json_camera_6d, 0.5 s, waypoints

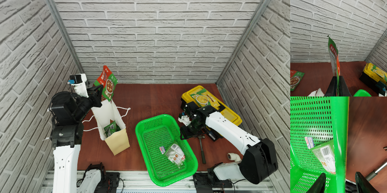R 235 235 795, -21 67 71, 92 -11 37, 47. L -198 -40 606, 36 -67 65, 90 5 -44, 3. Camera 883, 0 -63 -78
{"right": {"position": [0.235, 0.235, 0.795], "rotation": [-0.327, -0.732, 0.598, 0.923, -0.110, 0.370], "gripper": 0.047}, "left": {"position": [-0.198, -0.040, 0.606], "rotation": [-0.259, -0.742, -0.618, 0.896, 0.053, -0.440], "gripper": 0.003}}

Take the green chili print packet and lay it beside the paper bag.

{"right": {"position": [0.231, 0.257, 0.816], "rotation": [-0.330, -0.725, 0.605, 0.924, -0.119, 0.363], "gripper": 0.040}, "left": {"position": [-0.258, -0.056, 0.619], "rotation": [-0.369, -0.682, -0.631, 0.890, -0.064, -0.452], "gripper": 0.000}}
